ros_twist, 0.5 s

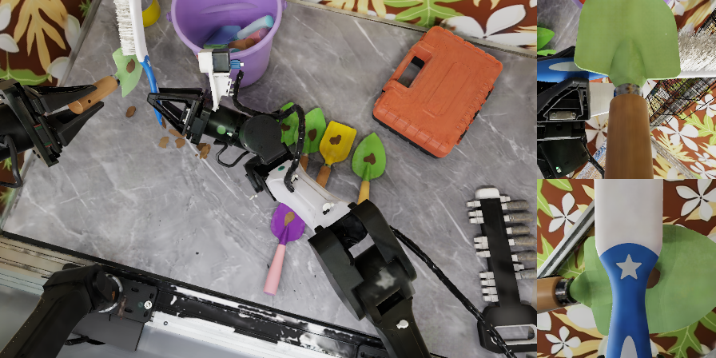R 348 244 222, 6 96 28, 65 18 -74, 22. L 287 290 316, 75 -52 -41, 60 28 75, 22. Camera 146 3 756, 21 6 -98, 25 -97 0

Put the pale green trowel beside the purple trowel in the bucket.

right_twist: {linear: {x: -0.067, y: 0.001, z: -0.078}, angular: {x: 0.01, y: 0.01, z: 0.00}}
right_gripper: {position: 0.000}
left_twist: {linear: {x: 0.000, y: 0.002, z: -0.002}, angular: {x: 0.00, y: 0.01, z: 0.01}}
left_gripper: {position: 0.000}
